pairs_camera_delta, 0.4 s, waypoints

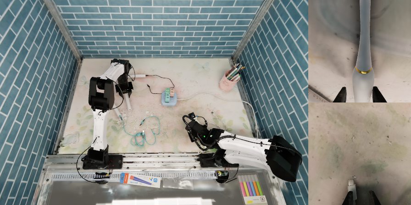R 228 154 958, -6 -11 99, 93 -37 1, 21. L -177 -37 1055, 3 67 74, 96 -22 16, 34. Camera 930, 1 -49 -87

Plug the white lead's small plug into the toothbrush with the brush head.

R: position x=-10 y=-1 z=-2 rotation rx=-0.5 ry=-0.2 rz=+0.2 grip=+1 | L: position x=+2 y=-1 z=+10 rotation rx=+3.1 ry=+0.7 rz=-0.2 grip=-1
